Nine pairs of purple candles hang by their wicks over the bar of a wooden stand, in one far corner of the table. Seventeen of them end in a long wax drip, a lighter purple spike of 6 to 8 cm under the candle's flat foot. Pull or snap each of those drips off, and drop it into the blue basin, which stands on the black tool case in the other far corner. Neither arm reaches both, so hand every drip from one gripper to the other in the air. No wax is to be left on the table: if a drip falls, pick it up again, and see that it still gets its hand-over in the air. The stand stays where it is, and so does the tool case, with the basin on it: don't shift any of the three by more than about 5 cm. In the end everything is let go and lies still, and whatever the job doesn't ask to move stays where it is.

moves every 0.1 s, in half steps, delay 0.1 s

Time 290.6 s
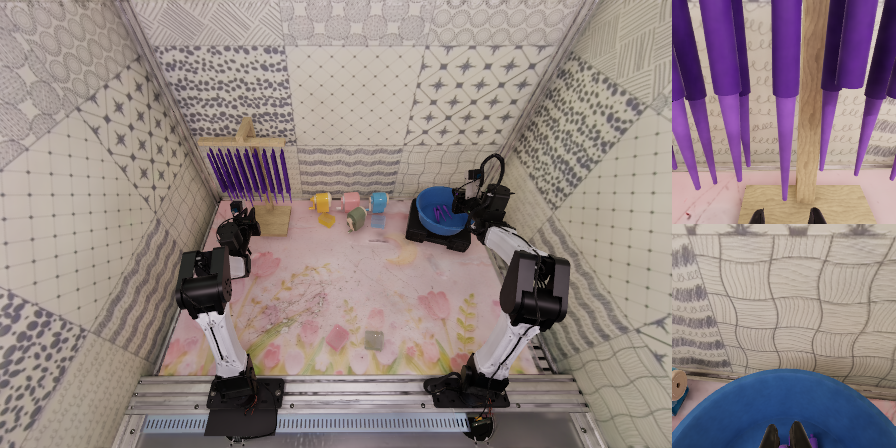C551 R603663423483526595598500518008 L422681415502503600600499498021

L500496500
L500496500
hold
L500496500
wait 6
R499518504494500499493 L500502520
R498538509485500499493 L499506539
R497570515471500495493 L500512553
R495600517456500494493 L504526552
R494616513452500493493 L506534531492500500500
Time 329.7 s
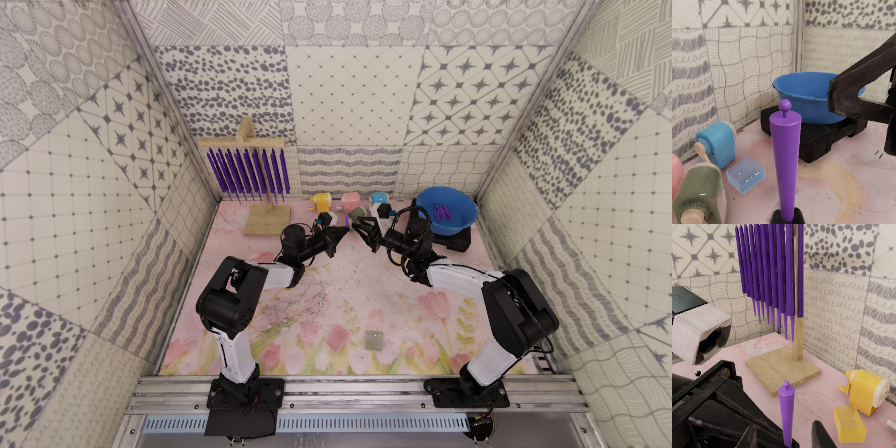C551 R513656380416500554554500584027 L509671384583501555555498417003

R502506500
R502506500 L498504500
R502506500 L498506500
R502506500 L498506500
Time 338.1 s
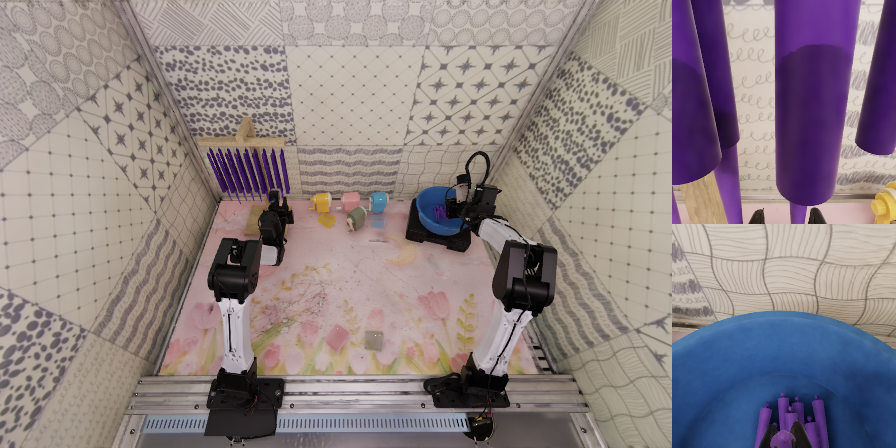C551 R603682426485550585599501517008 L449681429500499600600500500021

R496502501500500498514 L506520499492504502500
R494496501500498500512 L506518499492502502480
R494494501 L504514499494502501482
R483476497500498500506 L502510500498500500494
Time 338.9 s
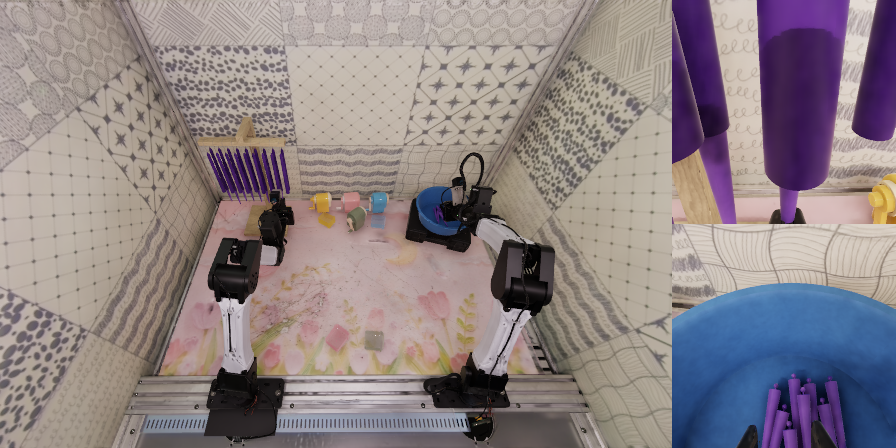C551 R599684424485555582598500518027 L450683429502500600600500498004

R383378421522480510500 L504542467
R375406412525470515500 L516542426492504502497
R371424415528462519500 L530540392490508502497
R362434419531454525500 L563492372498528500497
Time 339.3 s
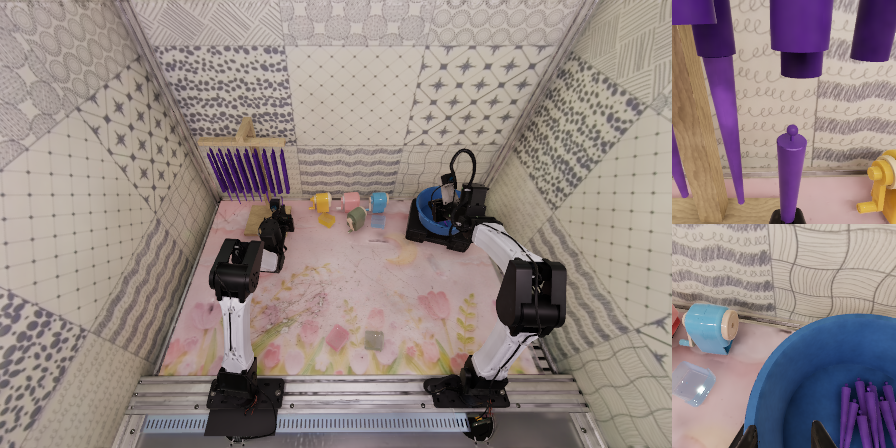C551 R582670413475549584596500528027 L450692422502506600600500498004

R354430418536448528500 L598412373518546497497
R348422419542444529500 L620364395529562492497
R346418418545440530500 L633366409529570492497
R343420416546440530500 L641394420521576494497
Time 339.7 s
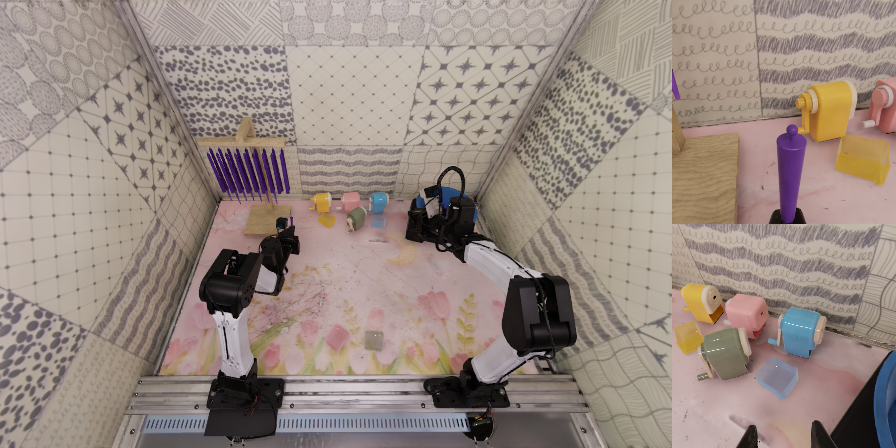C551 R560668400451537579586506550027 L462691403523510597597499477004

R345422416546442530500 L646420423513578495497
R346426418545446530500 L653434426509580496497
R348428419542450529500 L657436427508580498497
R363436435536460526500 L653428438508574498497
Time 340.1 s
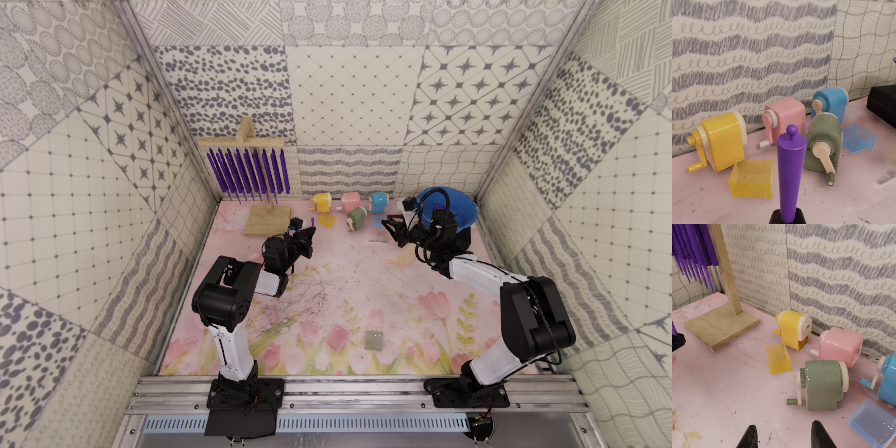C551 R535664389427518566568505573027 L483683393557506582582497443004

R380456448526468519500 L644420444509566496497
R414474466515482513500 L611428454509548496497
R439476477510492510500 L582440462510534498497
R468470490508498509500 L546456475508518498497
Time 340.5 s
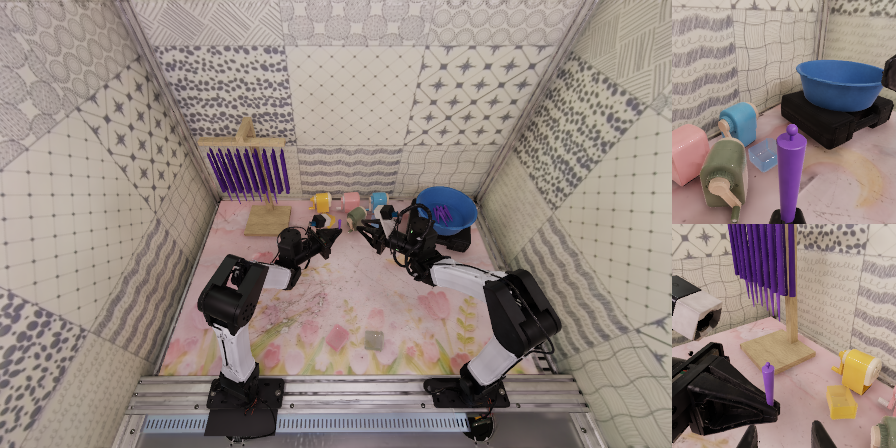C551 R516661381416506554554501584027 L505677387580505560560496420004

R487468498508502509500 L522460486508510498497
R497470505506502509500 L509460492510504498497
R499472504505502507500 L507460493512502498497
R498474502505500507500 L505456495513502495497
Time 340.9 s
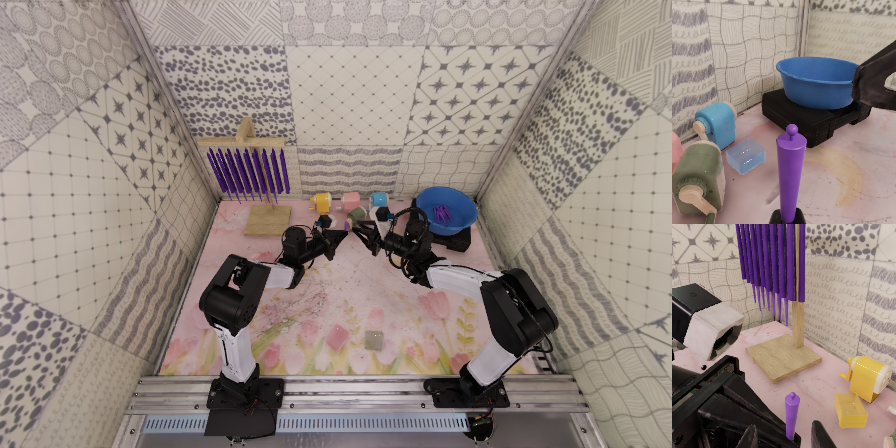C551 R514660380416504554554500584027 L508677385583506556556494418004

R498474502505500507500 L505454495513502495497
R498476502503500506500 L505456495513502495497
R498482500 L505460495512502498497
R500492500 L504472497510500498497
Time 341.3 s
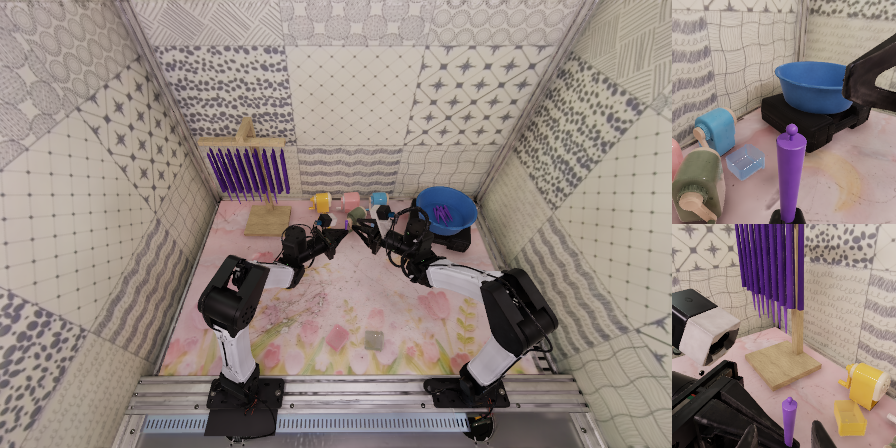C551 R514658380416502554554500584027 L509674385583504556556496417004

L502488500
L500502500
L498506500
L498508500
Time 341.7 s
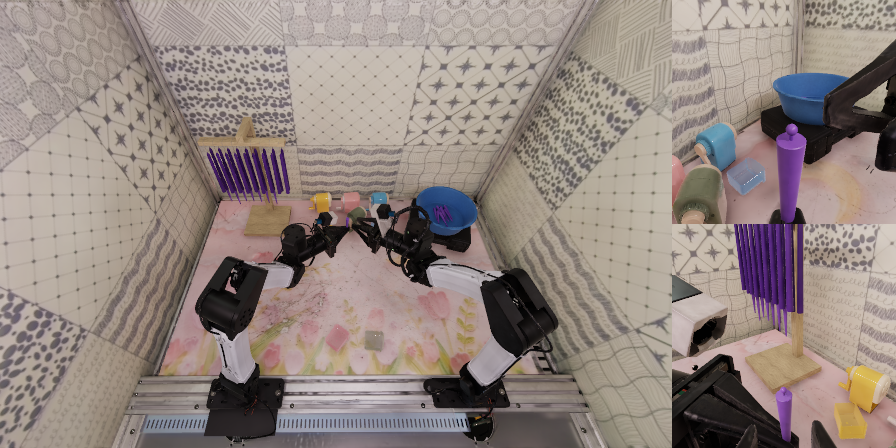C551 R513657380416501554554500584027 L509671384583501555555499417004

L498508500
L498508500
L498508500
L498508500
L498508500
L498508500
L500508500
L500508500
L500508500
L500508500
L500508500
L500508500
L500506500
R489500504 L500504500
R476502511
R459506522
R450514534
R454530537
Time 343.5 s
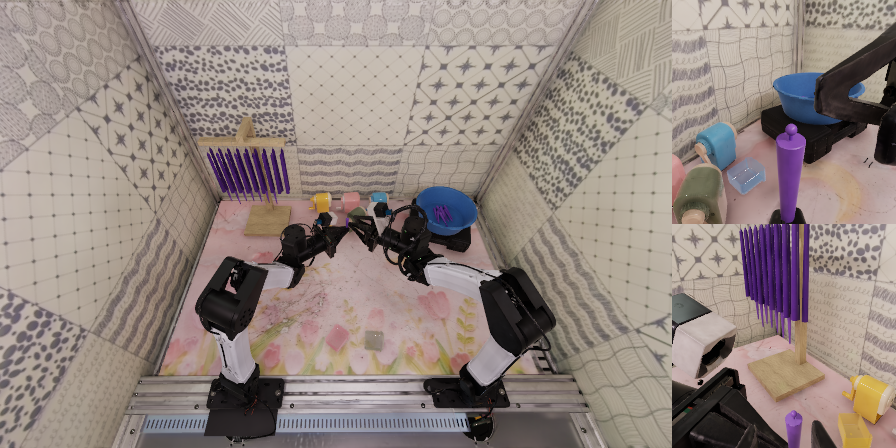C551 R510655381415499553553499585027 L509671384583501555555499417004

R464538534495504497500
R480530524
R489520516
R494514513
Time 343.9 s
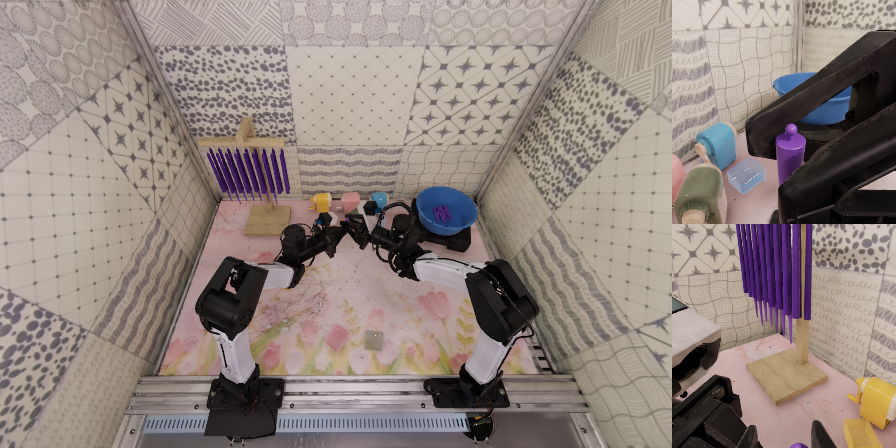C551 R505658384415501553553500585027 L509671384583501555555499417004

R494514511
R494514511
R494514511
R496512509
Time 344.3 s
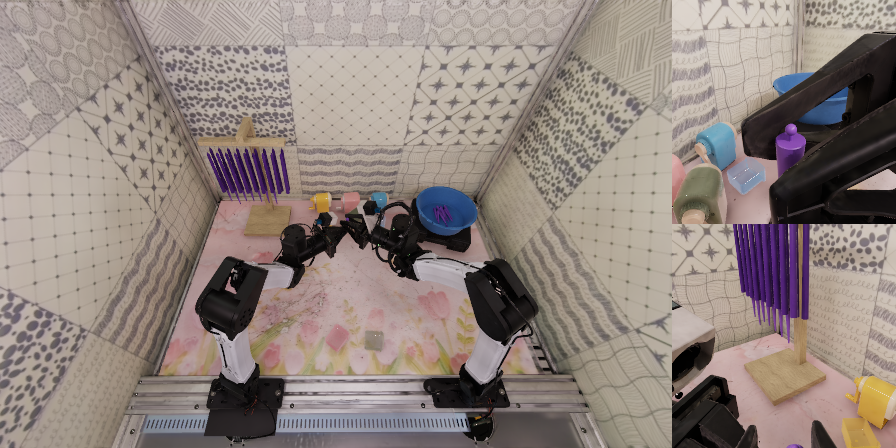C551 R505659385416501554554500584027 L509671384583501555555499417004

R497508505
R498500500502500502473
R498496500502500502473
R498496498502498502490
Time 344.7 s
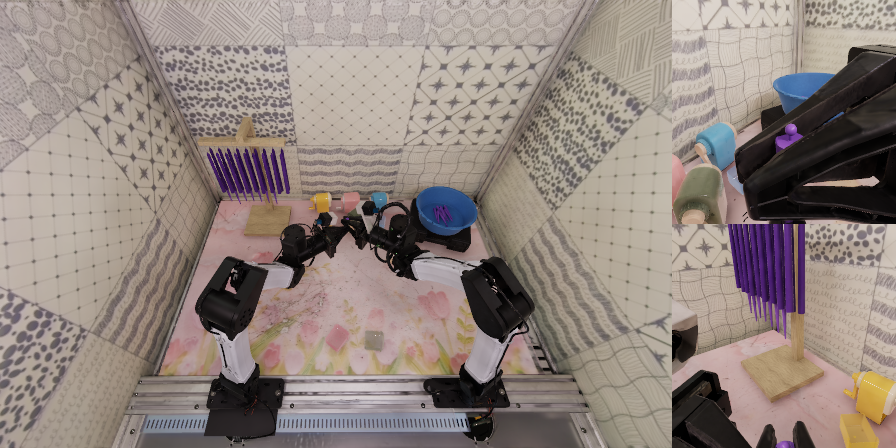C551 R505660386417502555555501583009 L509671384583501555555499417004

R497496496502498502493
R497496496502498500493
R497496496502498500493
R500496498 L498502500498502500519
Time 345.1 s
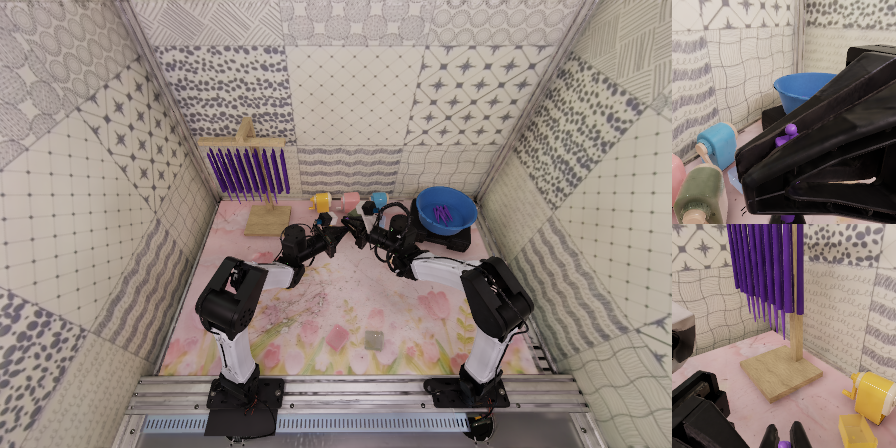C551 R505660386417502555555500583008 L509671384583501556556499417004

R500496498 L498502498498500500519
R520496508 L479504496498498500515
R543500520 L462502491500496500500
R585500541498506498493 L429500500502484500500
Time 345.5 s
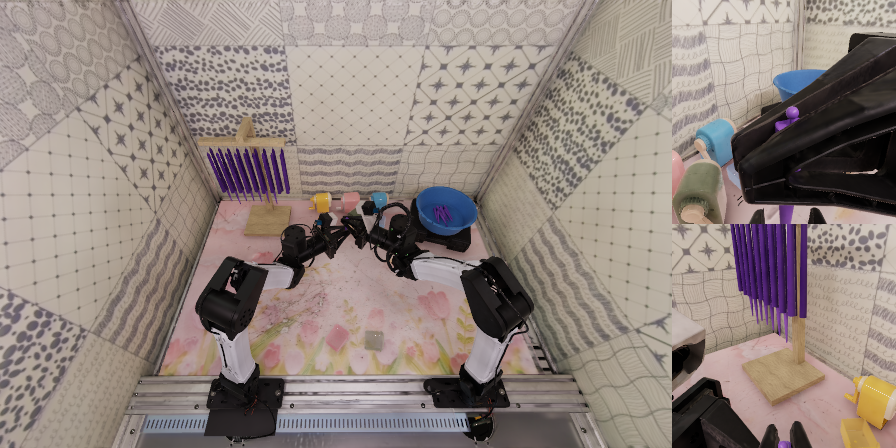C551 R504660386416501554554500584008 L508673384583503556556497417021

R623500558495516497493 L400486511506472497500
R651500563491526496493 L383468529513458495500
R659498555489532494493 L376458542518448497500
R664498546484538491493 L376460556518440497500
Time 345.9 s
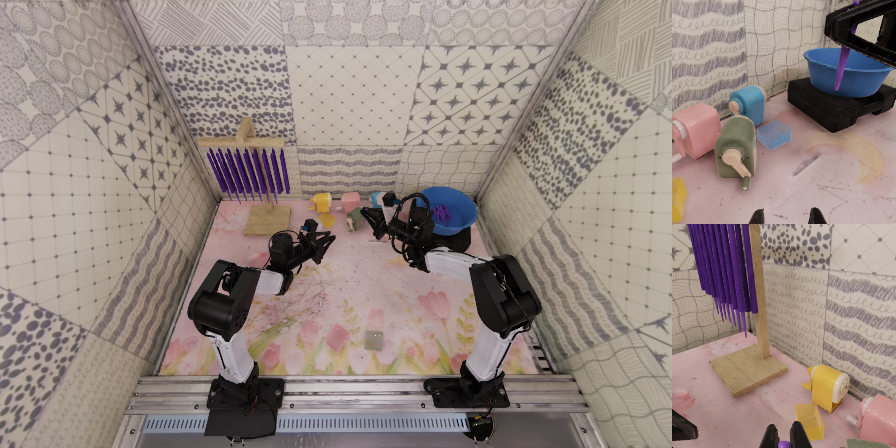C551 R523659397422502562562500578008 L494680385574508566567495426022

R667500541482542489493 L378466562516436497500
R669512543480548490493 L381470568516434497500
R674520546475552488493 L381476570514434497500
R677522549475554488493 L378486577512432498500
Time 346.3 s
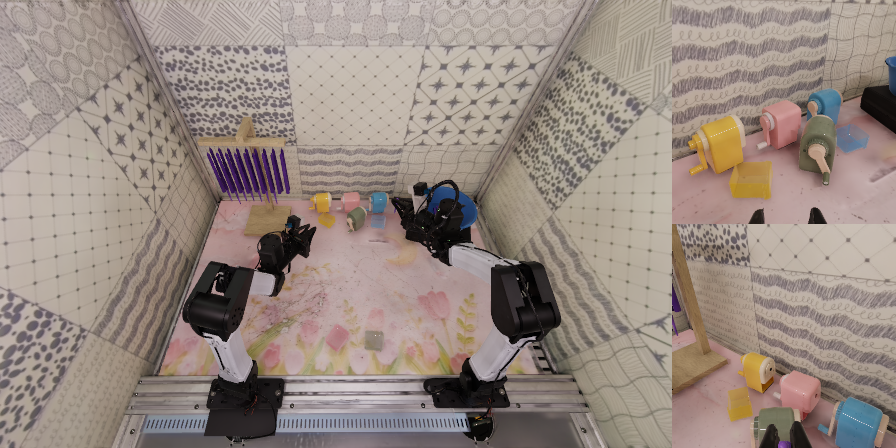C551 R549658405437507577578501563008 L477679394552506585586498448022

R679514551478556490493 L376494583510430498500
R681508551482554489493 L372486594512432498500
R681516551480554490493 L368478597514434497500
R666530547478546492493 L379476591514448497500
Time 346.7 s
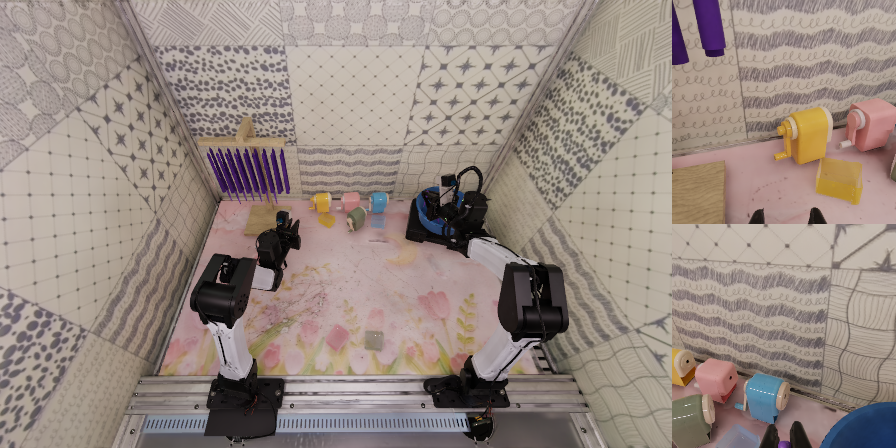C551 R576657414460514591592501540008 L461684406522508597597500478022

R651550544477540494493 L393476580512462498500
R616558531477530496493 L420478560510478498500
R587552520479522498493 L444480546507490497500
R553536508485514499493 L468482526506496497500
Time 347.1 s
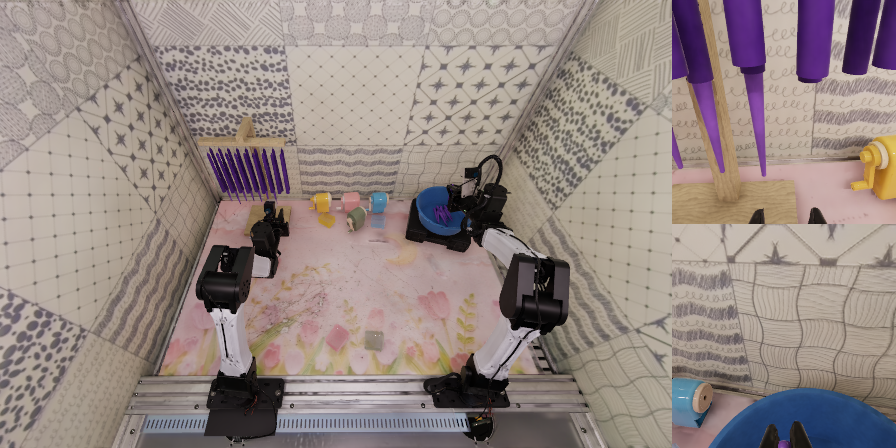C551 R597659422478520595597500523008 L446684417503505600600501497022

R531524502489508498493 L485484515506498497500
R520520496491506498493 L494484509
R518520497492506500493 L496482509506500497500
R518520497490506500493 L496480509506500497500
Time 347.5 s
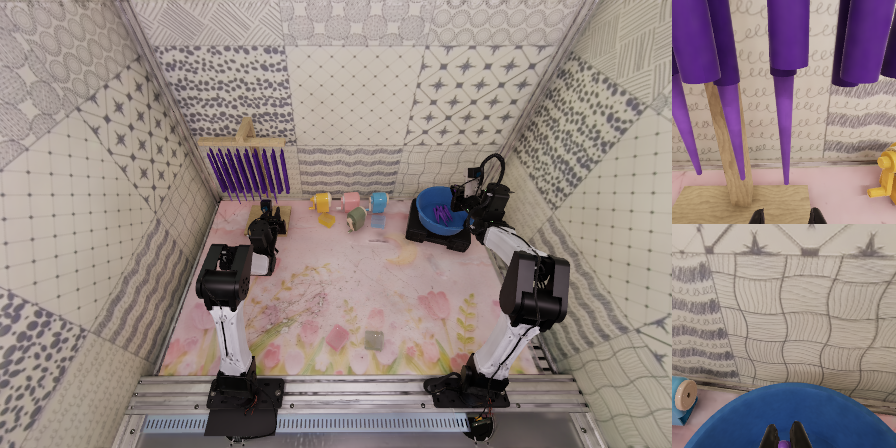C551 R600660423480521596598499521008 L443685419501505600600501498022

R518520497490506500493 L496480509506500497500
R516518497492506500493 L495482507
R514514497494504501493 L497488505
R508510498 L496494501
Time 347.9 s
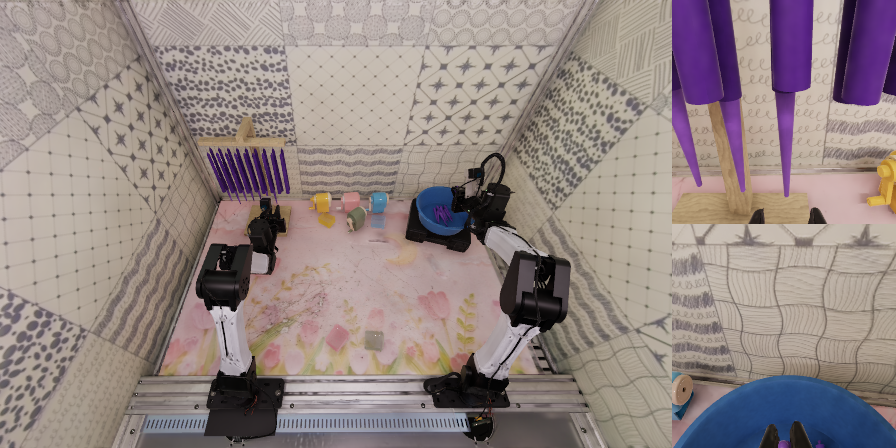C551 R602662423482524595598500519008 L443683420501503600600500499022

R502506500 L498496500
hold
hold
hold
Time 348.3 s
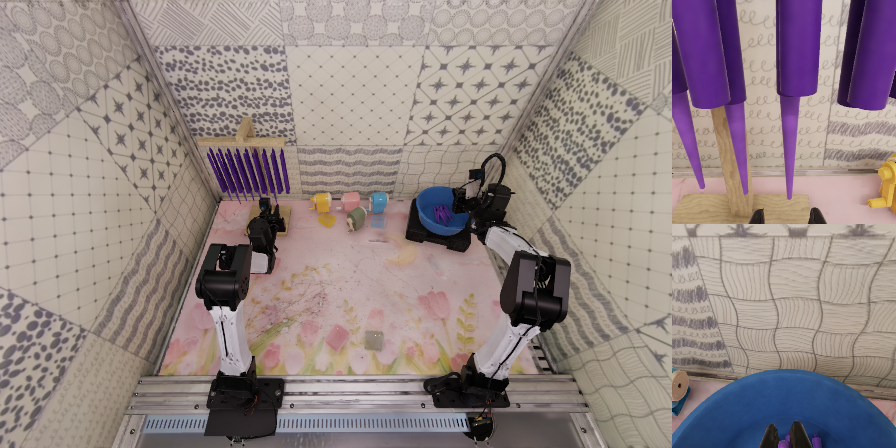C551 R603663422483526595598500518008 L443682420502503600600499498022

hold
R498496500
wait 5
R499518504493500497493 L501502518
R498538509487500496493 L503506538
R497570515472500493493 L504512550
R499594515458500492493 L504524550
R494602513456500492493 L504528530494500501500
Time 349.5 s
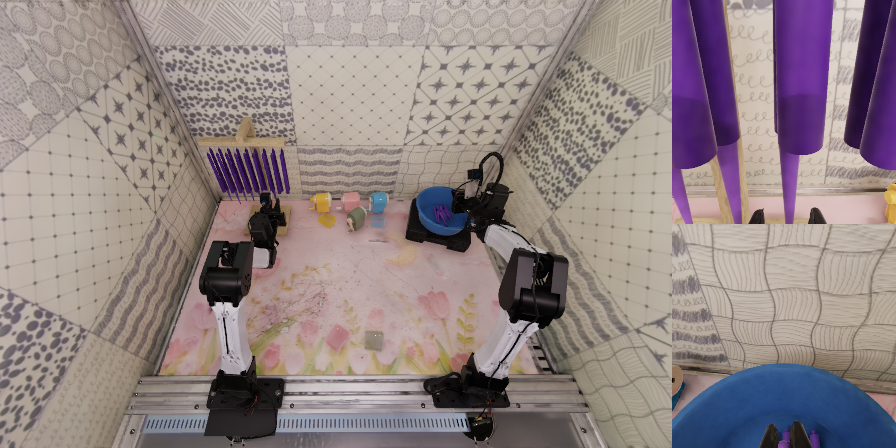C551 R603667425483532593598500517008 L443680426502499600600499498022

R491600508458498492493 L503524514492500502500
R489580498468498494493 L502520502494500501500
R493558493479498496493 L502518502
R494534489489498496515 L502516502496500501495
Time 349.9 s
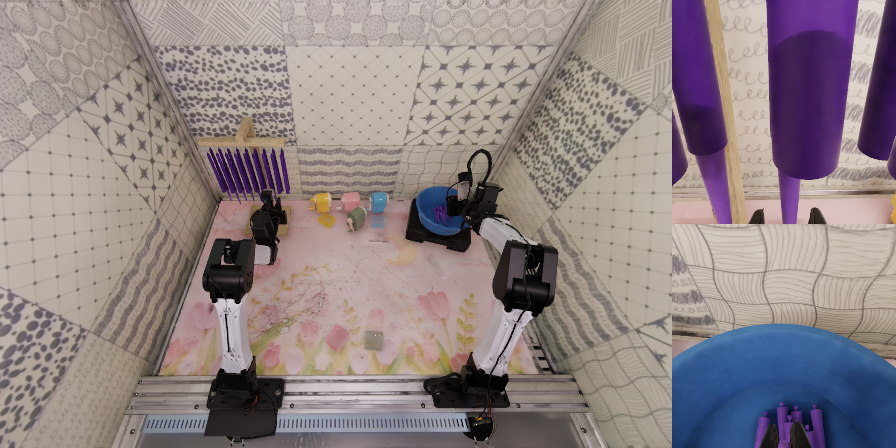C551 R603679427485548587599501517008 L443682429502500600600499498022

R495520493495498497515 L502516502496500501495
R495514495495498497512 L502514502496500501480
R493512493 L502510500496500501483
R484494489496498499506 L502504500498500500495
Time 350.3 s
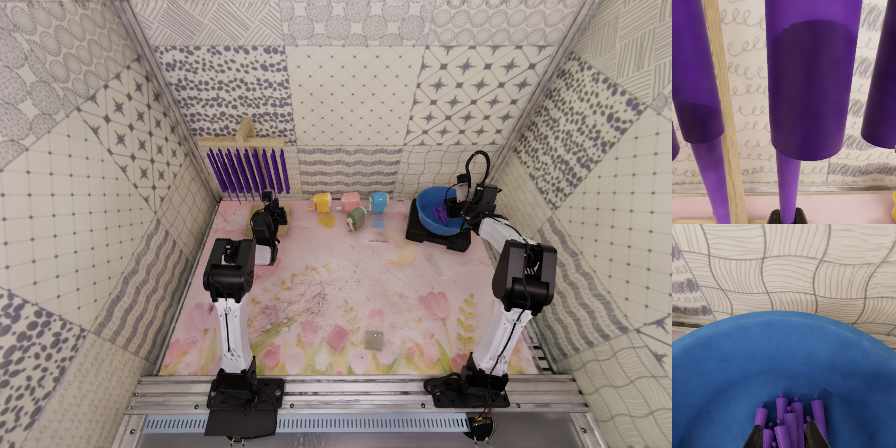C551 R603681427485549586599500517022 L443683429502501600600499498005

R474476483496498499506 L502504500
R446452466 L502514500
R423422452 L502524500
R397400430511488502500 L503532483
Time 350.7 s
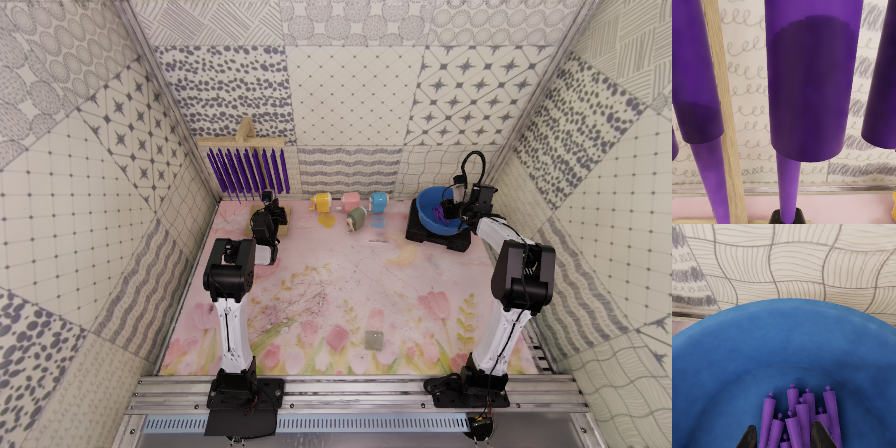C551 R599681425485553584598500518027 L443683429502501600600499498004

R383400413516480507500 L503538465
R377426404519470513500 L519538421494504501497
R372444409522462518500 L533536388492508502497
R361454413527454521500 L572510366492526502497
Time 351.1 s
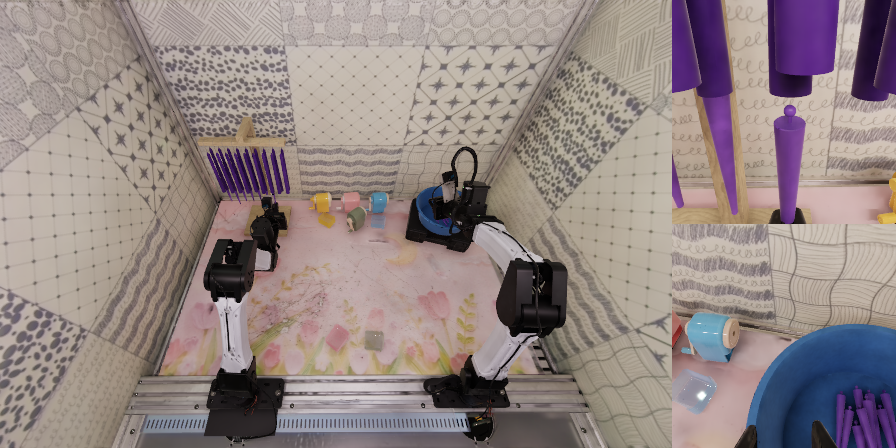C551 R581668413475546585596501528027 L444689422502503600600500498004

R353452412531448525500 L603436370510544498497
R349446413537442525500 L629386389524560495497
R348440411540440527500 L644380403525570493497
R347440414542442527500 L653406417519576494497
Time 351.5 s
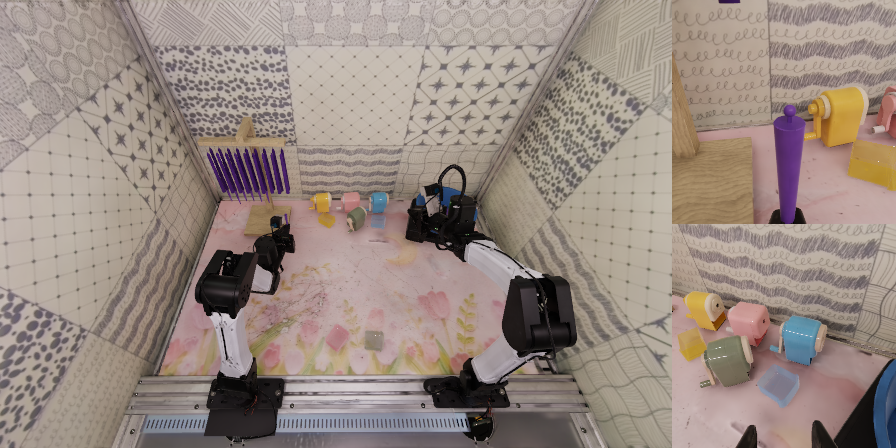C551 R560666401451534580586506551027 L458689403522509597598498478004

R346442412542442527500 L657432419512580498497
R347444414540446527500 L662446424506582499497
R351448415537450525500 L667446425504582499497
R366458430530460521500 L663438436504574499497
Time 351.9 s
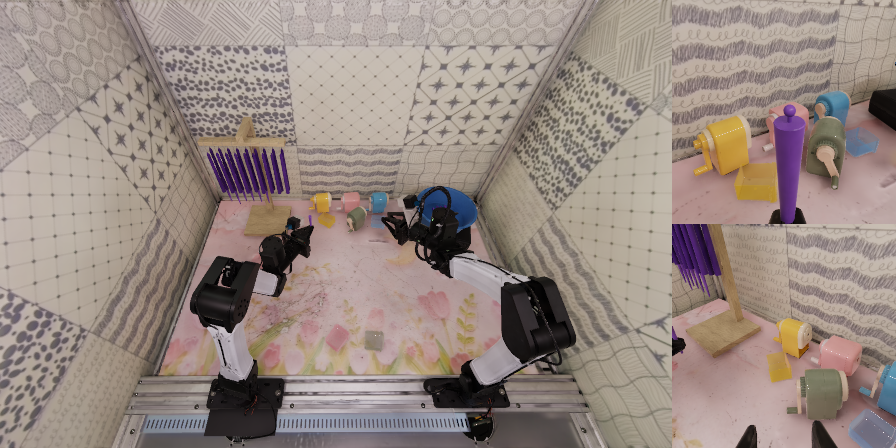C551 R535661389427515567568504573027 L482681394557504582582497443004

R381478444521470516500 L651434440506566499497
R415494461512482510500 L615444451506548499497
R440496475507492507500 L582456462506534499497
R471492489505500505500 L542472474504518501497
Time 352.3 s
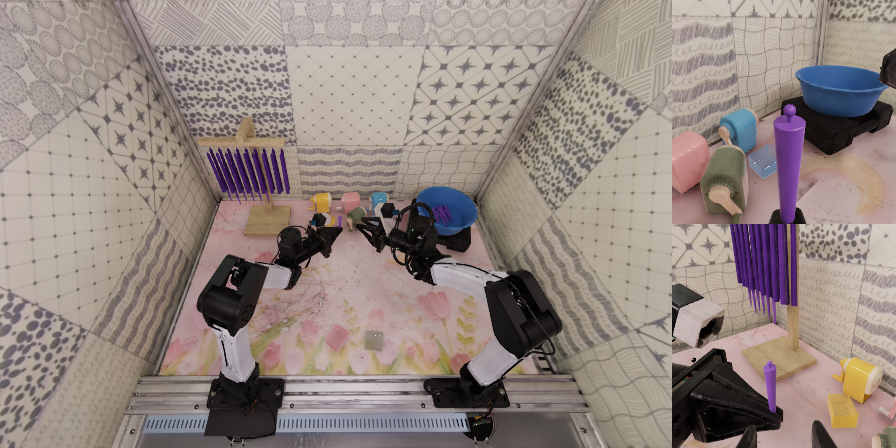C551 R516658381416504553553500585027 L505675387580503560560497420004

R489490498503504506500 L519480484504510501497
R498492502 L506482489504504501497
R500494502 L502478491506504499497
L500476492508502498497
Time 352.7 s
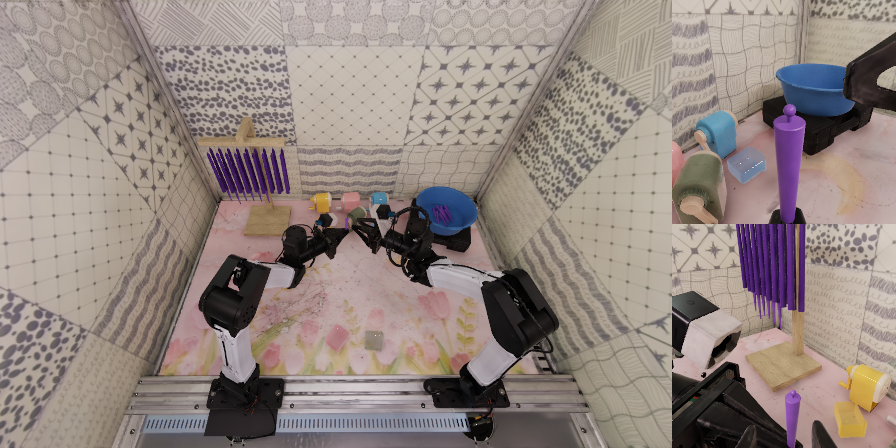C551 R514658380416502554554500584027 L509675385583504556556496417004

L501474494508502498497
L501474494508502498497
L499474494508502498497
L499478496506502497497
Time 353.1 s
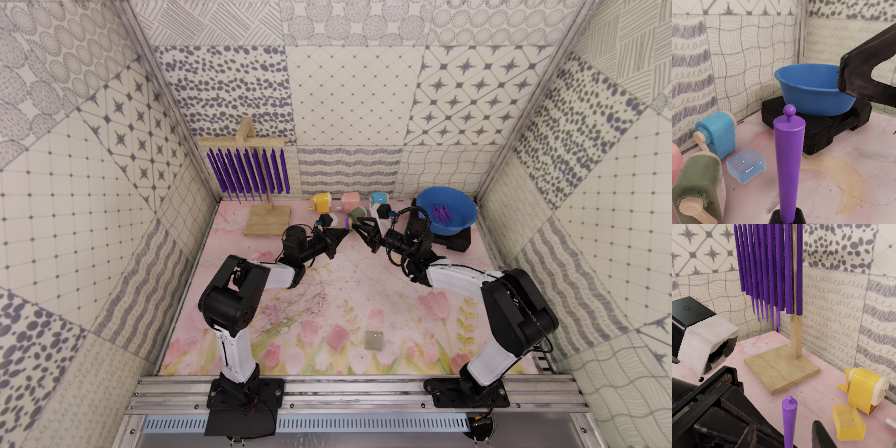C551 R513657380416501554554500584027 L509674385583504556556497417004

R500504498 L500488498
R502506498
R502506498
R502506498
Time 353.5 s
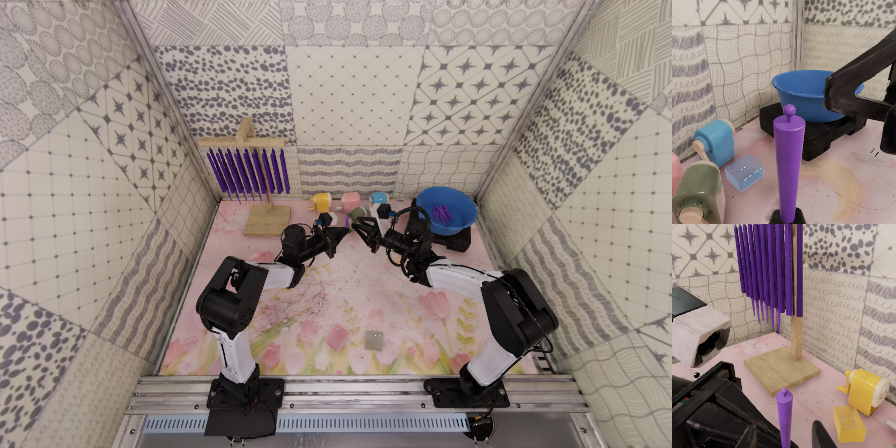C551 R513656380416500554554500584027 L509672384584502555555498416004

R502506498
R500506498
R500504500
R500504500
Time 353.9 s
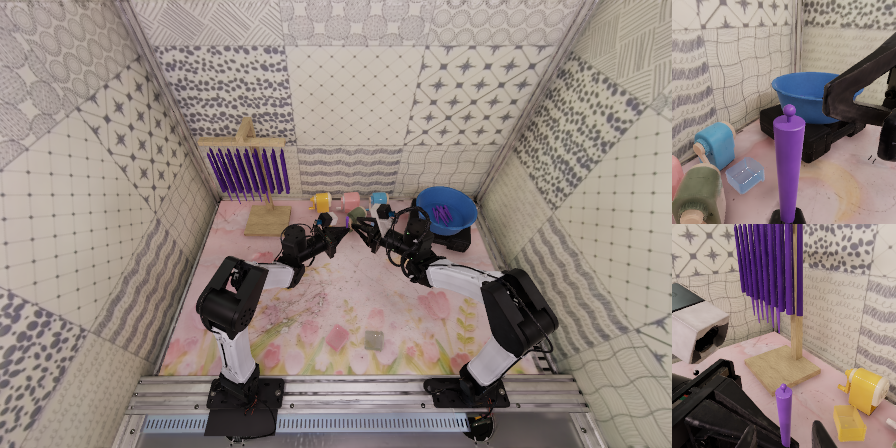C551 R513657380416500554554500584027 L509671384584501555555499416004

L500504500
L500504500
L500504500
L500504500
L500504500
L500504500
L500504500
L500504500
R489500506 L500504500
R476502513 L500504500
R461502522
R451492532 L500504500
